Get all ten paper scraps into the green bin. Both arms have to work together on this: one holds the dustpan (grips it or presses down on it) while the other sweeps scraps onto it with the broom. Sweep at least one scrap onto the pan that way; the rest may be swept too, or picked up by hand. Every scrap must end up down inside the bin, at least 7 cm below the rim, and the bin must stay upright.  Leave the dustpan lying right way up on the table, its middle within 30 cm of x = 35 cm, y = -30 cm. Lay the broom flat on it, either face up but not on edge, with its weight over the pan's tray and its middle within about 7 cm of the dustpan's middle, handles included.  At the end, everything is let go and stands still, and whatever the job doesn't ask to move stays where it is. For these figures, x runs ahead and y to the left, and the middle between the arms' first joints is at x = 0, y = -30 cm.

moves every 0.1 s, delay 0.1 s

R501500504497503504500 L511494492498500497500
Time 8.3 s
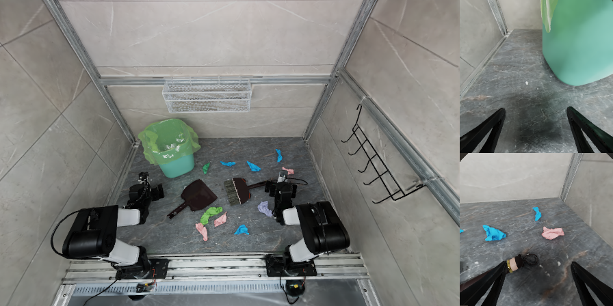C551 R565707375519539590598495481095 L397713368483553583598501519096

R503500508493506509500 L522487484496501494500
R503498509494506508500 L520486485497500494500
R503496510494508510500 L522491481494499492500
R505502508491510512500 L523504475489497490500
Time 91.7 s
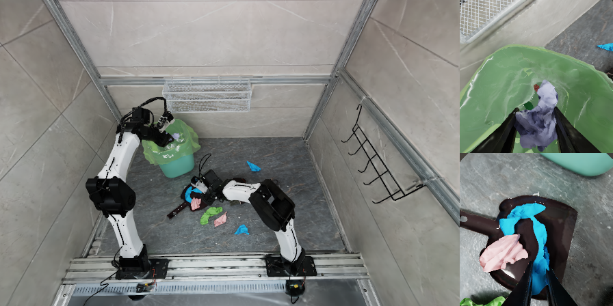C551 R466720358452583528550499587016 L423664409530575559579515440052

R500513494498498499500 L489494507505495500500
R500511494498498499516 L491492506505496500534
R500510494498498499516 L493492505505496500534
R501510494498498499509 L493493504504496500518
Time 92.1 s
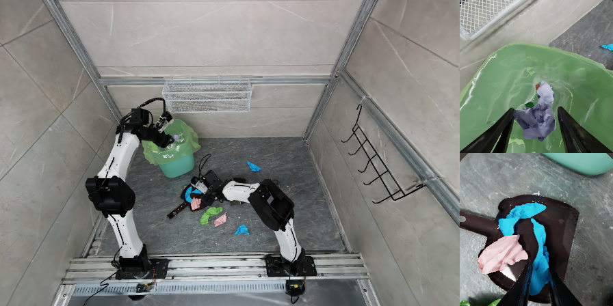C551 R466721358452583528549499587027 L422664410530574560580515442076

R501509494498498499500 L494493503504496500500
R501510494498498498500 L494492503504496500500
R501509494 L494492502504497501500
R501506496 L495489501504498501500
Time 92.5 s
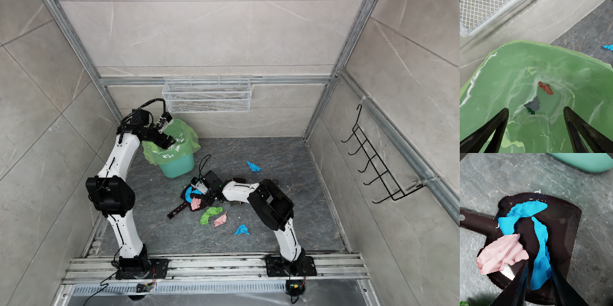C551 R466722358452584527549500587031 L421666411529574561581515443086

R501502497 L497488500504499501500
L499490499
L500496499
hold
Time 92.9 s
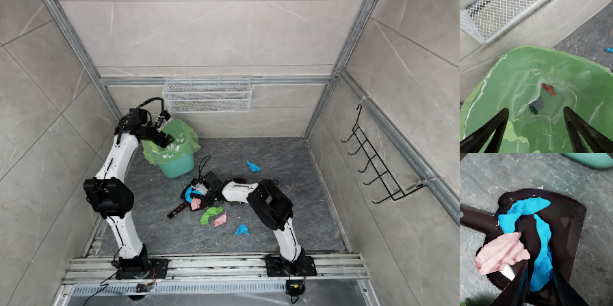C551 R466723357452584526548500588031 L420662411527571564581518445086

L501505500
L501504500
L501504500
L501504500
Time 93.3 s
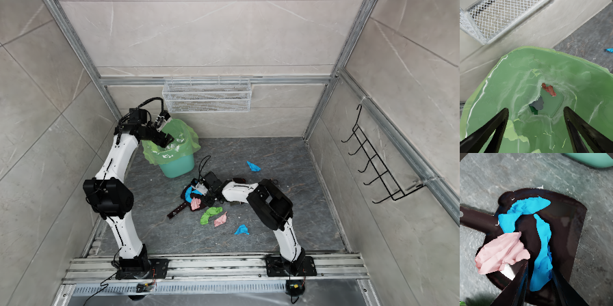C551 R466723357453584526548500588031 L420662411527571565581519445086

L501503500
L501503500
L501503500
L501503500
L501503500
R499487500 L500483492
R499476500 L500462484
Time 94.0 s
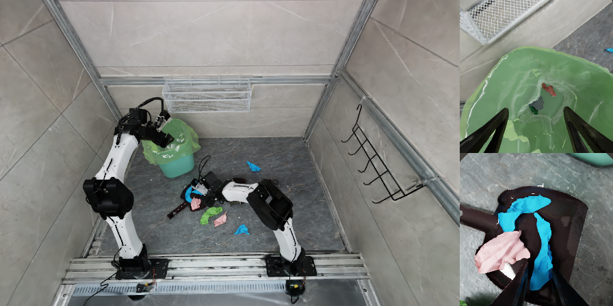C551 R466723357453585525548500588031 L420662411527572564581518445086

R500469502 L505454475
R500463505 L511460468499500499500
R502462508503501503500 L517484459494500499500
R504465510503501503500 L521490455494500499500
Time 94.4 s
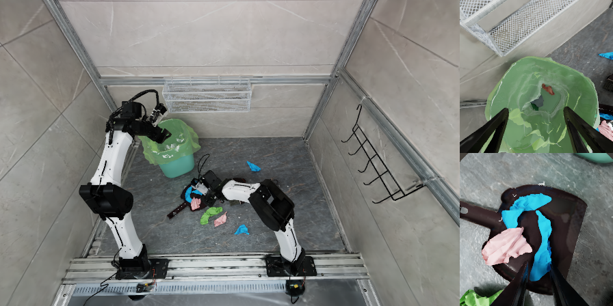C551 R467720356455586524548501588031 L420650406527570566582520446086

R512470513503501502500 L525493454496501499500
R520473519502501501500 L525495455497501499500
R526475523503502501500 L523498459497500499500
R528477524503502501500 L523501462498500499500
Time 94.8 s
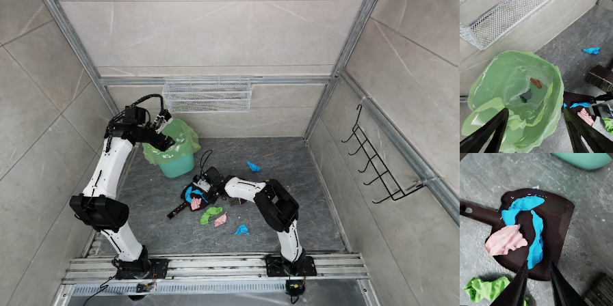C551 R473716359457587524549500587031 L430649390529574560580515442086

R527479522503501501500 L522504464498500499500
R527482519 L522505465498500499500
R528485519502500500500 L521505468498500498500
R529486518501500500500 L521506469498500498500
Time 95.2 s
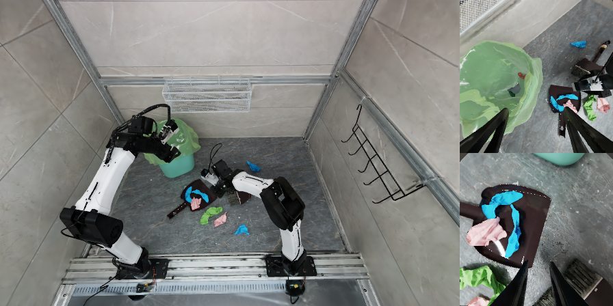C551 R481714365458587526551499586031 L437652379531577556579512440086

R530487517501500499500 L520510470497500498495
R530486517501500499500 L520513470497501499495
R529484519502501500509 L519516471497501499495
R528482520502501500509 L518519472497501499500
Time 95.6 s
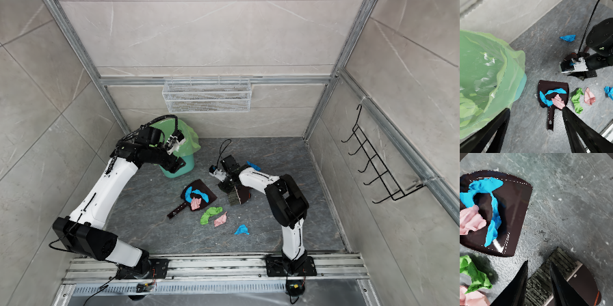C551 R492715371462589524552499585035 L445659367533581549577508436080

R527481521502501500509 L517521474497500499500
R527480522502501500505 L516522476497500499500
R527483521502501500507 L516524478498500500500
R528486519501501500505 L515526480498501500500
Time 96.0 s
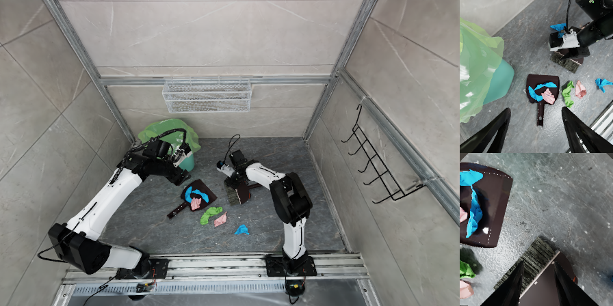C551 R501713377464590526555498584046 L451668357534584543575504433079

R529489518500501499507 L514527481498501500494
R529491519499501499505 L513528482498501500494
R529493519499501499507 L514528482498501500494
R529498517498501499505 L514529482498501500500
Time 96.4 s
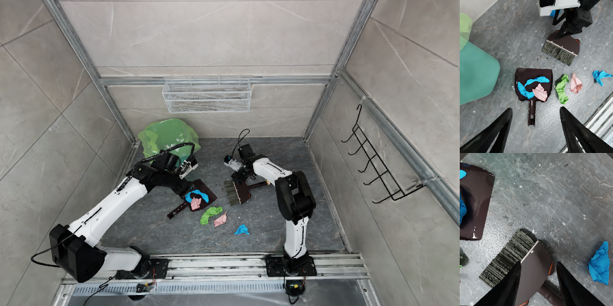C551 R509710383465590527557497582053 L454678350533587537572502431073

R530501515497501499507 L514528482499501500500
R530501516497501499505 L514529482499501501500
R530499517497501499507 L514528481499501501500
R529498517497501500505 L515528481499501501500
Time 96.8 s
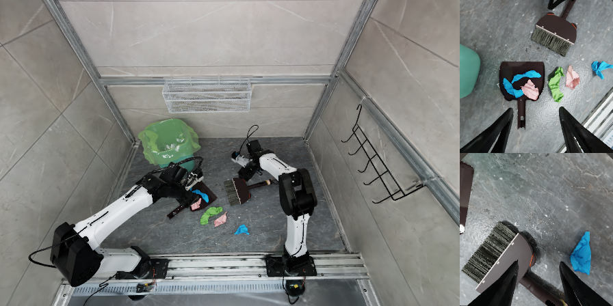C551 R519710389468591527559497581062 L459689342533589531570500428071

R529499516497500500505 L514528481499500502500
R529499515497500500500 L513528480499500502500
R527500513497500500500 L512526482499500502500
R524501511 L510524485
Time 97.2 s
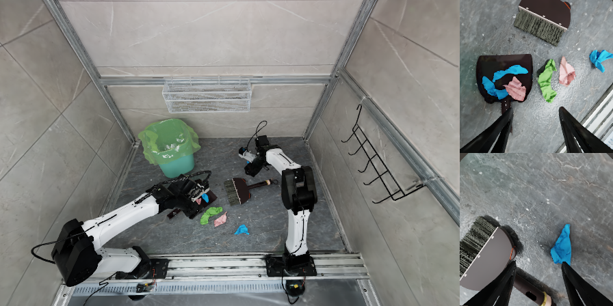C551 R529710396469592526561498579067 L464700333531591526566499425071

R520501508 L508521489500499501500
R512501505497500501500 L505515494
R510501504 L504513496
R509502504 L503513496
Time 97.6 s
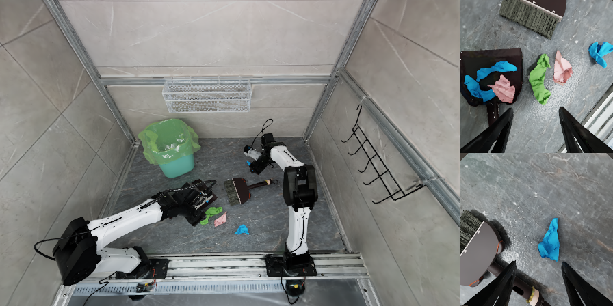C551 R534710398470592525561498579067 L466705330531591526566499425071

R510502504 L503515494
R510503504 L502515494
R509502504 L502513495
R508502504 L502512496
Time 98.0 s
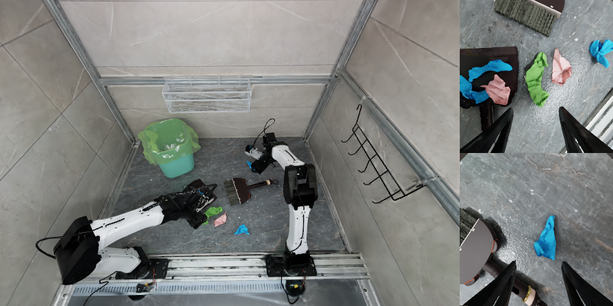C551 R536711399470592524561499579067 L468708328531591526566499425071

R508501505 L501512496500499502500
R508501504 L500512496
R506501503 L500510497
R504500502 L499507498
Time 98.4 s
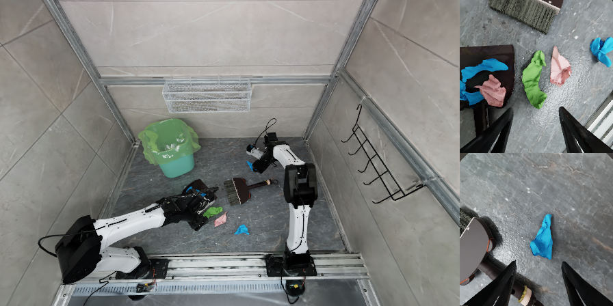C551 R538712400470592524561499579067 L468710327531591526566499425071

R503500501 L499506499
R503500501 L498506499
R503500501 L498506499
R503500501 L497506498
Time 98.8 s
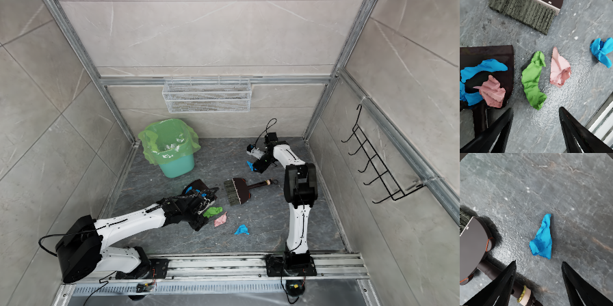C551 R538712400470592524561499579067 L469710327531591527566499425071

R502500501 L497505498
L498503499
hold
hold
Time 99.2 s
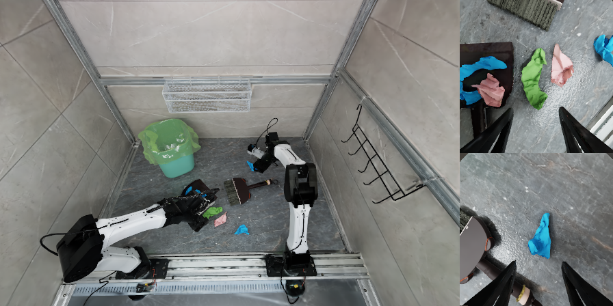C551 R539712401469592524561500579067 L468711327530592527566500425071

hold
hold
R496511506500508500500 L505511505
R492522511500514500500 L509523509
R490533515500517499500 L512532512
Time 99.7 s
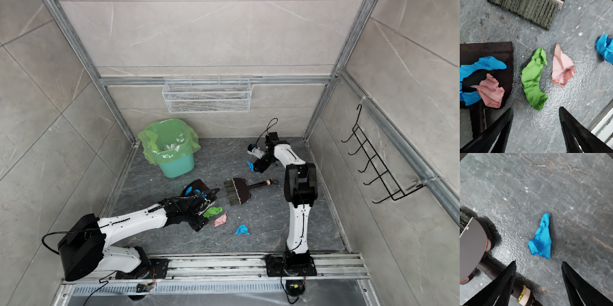C551 R539712401469592524563501578067 L469713327529592526567500425071

R489541514499516499500 L513533514
R493534510500512498500 L512521513502500497500
R498523507501509498500 L510511511503500496500
R502513506502506498500 L508504508503500496500
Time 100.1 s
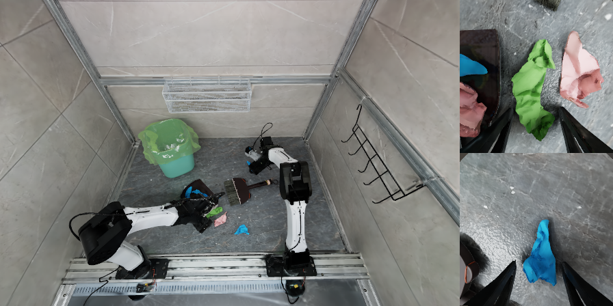C551 R535723404471592525571503570067 L470724329526593524567500425071

R500500500500500500500 L500500500500500500500
R500500500500500500500 L500500500
L497500497
L497500497
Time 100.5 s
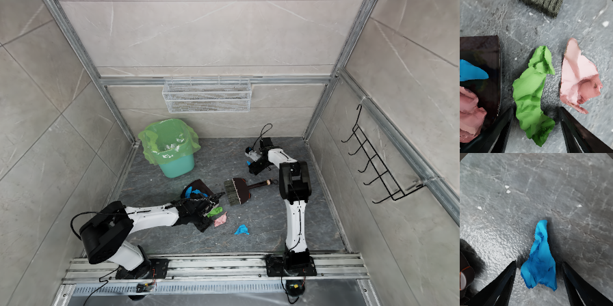C551 R535724405472592526573503569067 L471724330528593525567500425071

L497500497
L497500497
L497500497
L497501497
L497501497
L497500498
R501503503502502499500 L498502500500500500500
R502505505503504498500 L500504503
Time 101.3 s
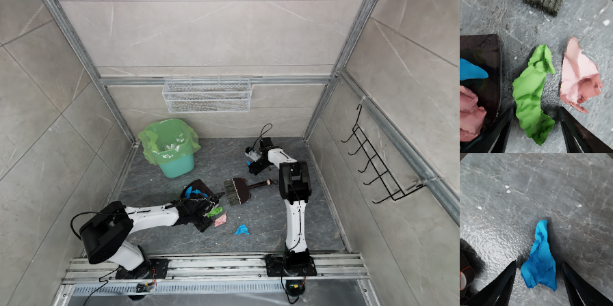C551 R535724405472592526573503569067 L471724330527593525567500426071

R502506504503504498495 L500504503501500499495
R502507501501503498495 L500504503501500499495
R501506498500502498495 L500504503501501499495
R501505498500502498495 L500504503501501499495
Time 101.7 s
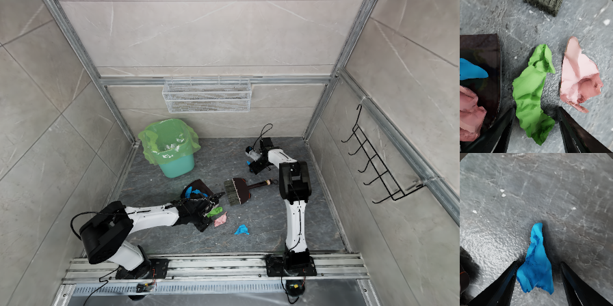C551 R535724406472592529574501567062 L471724330527593525567500426066

R501505498499501498495 L500504502501501499495
R500505497499501499495 L501504501501501499495
R500504497499501499495 L500504501500501499495
R500504497499501499495 L500504501500501499495
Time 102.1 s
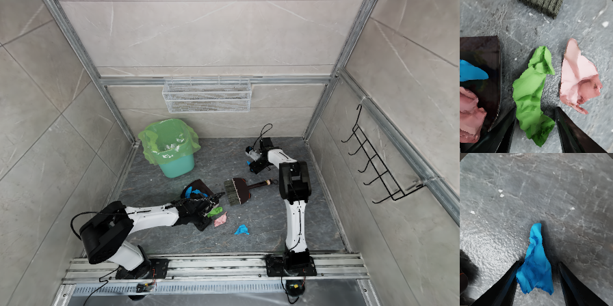C551 R536725407473592530574500567056 L472724330528592526567500425059

R501504497499500499495 L499504500500500500495
R501503497499500499495 L498503499499500500495
R502503497499500499495 L497503499499500501495
R502504497499500499495 L497503498499500501495
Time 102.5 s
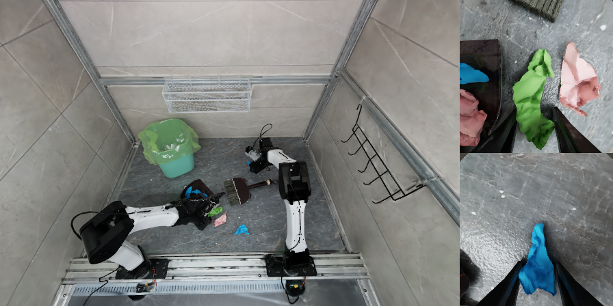C551 R535725406473592530575501567048 L472724331530592526566500425051

R503503497499500499495 L497503498499500501495
R503503497499500499495 L497503498498500501495
R503503497499500499495 L497503498498500501495
R503503497499500499495 L497503498498500501495
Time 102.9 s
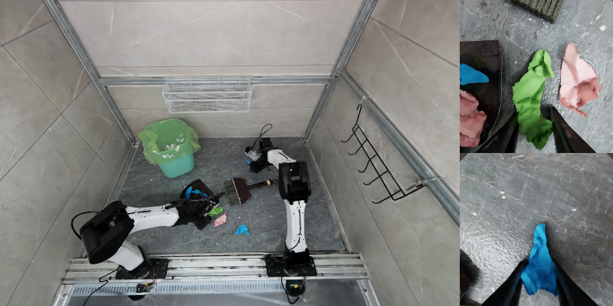C551 R535725407472591530574501567042 L472724331530592527566500425045

R503503497499500498495 L497503497498500501495
R503503497499500498495 L497503497498500501495
R503503496498500499495 L496503497499500502495
R503503497499501499495 L496503497499500502495
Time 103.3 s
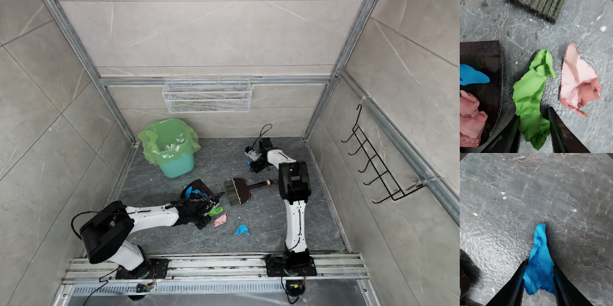C551 R534725407472591530574501567035 L472724331530592527566500425038

R503503497499501499495 L496503497499500502495
R503503497498501499495 L497503497498500502495
R503503497498500499495 L497503497498500502495
R503503497498500499509 L497503496498500501495
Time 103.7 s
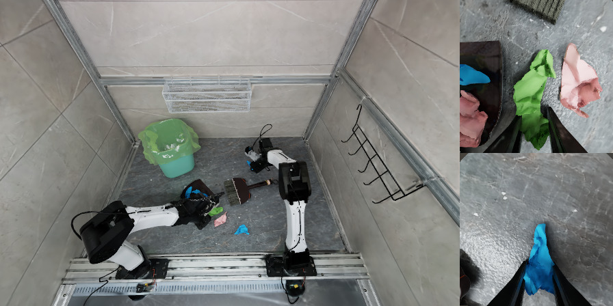C551 R534725407472591530574500567035 L472724331530592527566500425035

R502498497 L497498497498500502509
R502494497 L497493497
R497480494 L494480502
R492466492 L492466507
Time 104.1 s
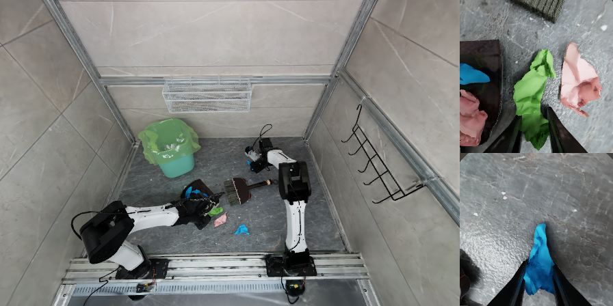C551 R535725406473592530575500567035 L471724330528593525566500425035

R482454488 L489454519
R470443487 L490445530503501497500
R472444495505500503500 L497455525504502495500
R480451504507500504500 L502469514504503496500
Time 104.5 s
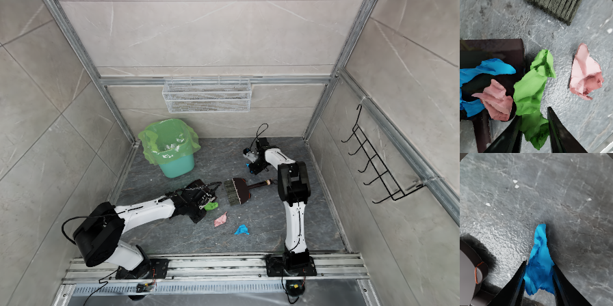C551 R532721400478595523574501567035 L466716336524594523569500427035

R491462510508501505500 L507480503503503496500
R496470511507502505500 L510481504504503495500
R496471511507501505500 L512480507505502494500
R495471511507501505500 L513479508506502494500
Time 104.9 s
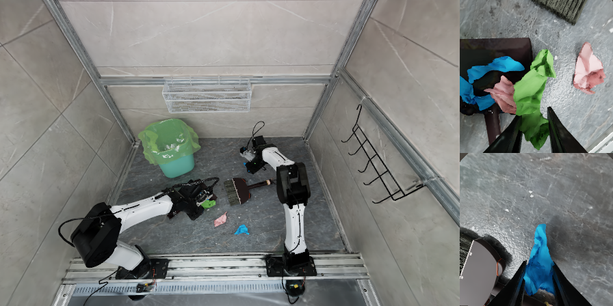C551 R529717399478595523574501567035 L463715336523595521568500427035

R495472511507501504500 L512480509506501494500
R495477510506500504500 L510485507505501495500
R495487506503500503500 L506493504503500497500
R497497502 L503498503
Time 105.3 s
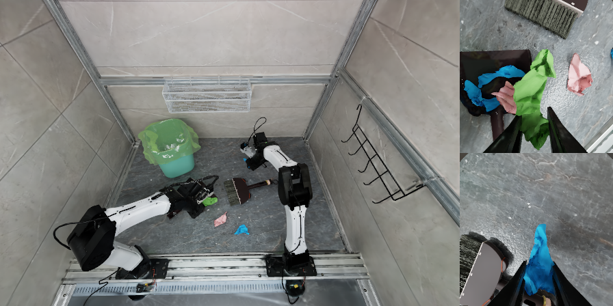C551 R528710401476592529575499566035 L466710337527593524567500426035

R498503500 L503499503
R499504499 L502499503
R500504499 L501500502
R500504499
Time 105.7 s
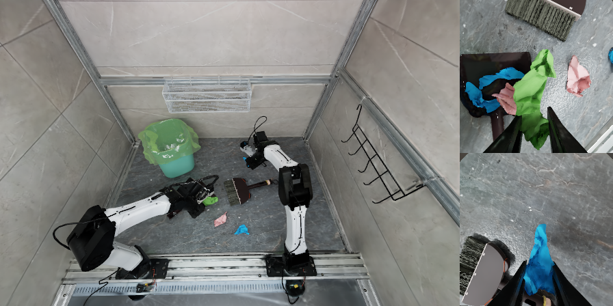C551 R527709402474592530575500566035 L466710338528593525567500426035

R500504500
R500504500
R500504500
R500504500
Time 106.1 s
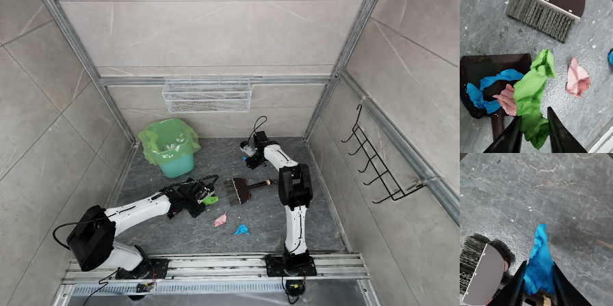C551 R527709402474592530575500566035 L467710338529592526567500426035

R500505499
R500505499
R492504496499498500500 L493489507500496500500
R484504492499496500500 L488477514501492499500
R479504489499495500500 L483466520502489499500
R480504490500495500500 L485471517502490499500
R479504488499495500500 L482472514501490500500
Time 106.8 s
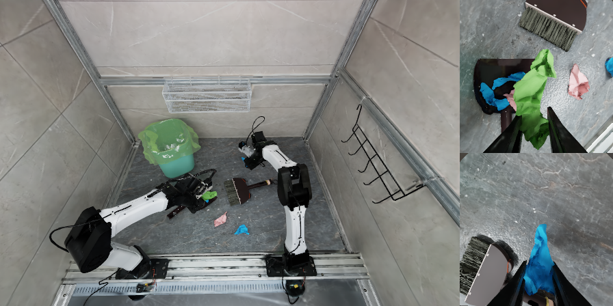C551 R524709401473592529573500568035 L465703343529591530571500429035

R480504487500496500500 L480474513500490501500
R477502487500495500500 L476468517500488501500
R481501489500496500500 L480473514501490500500
R481497490501496500500 L481472512500490500500
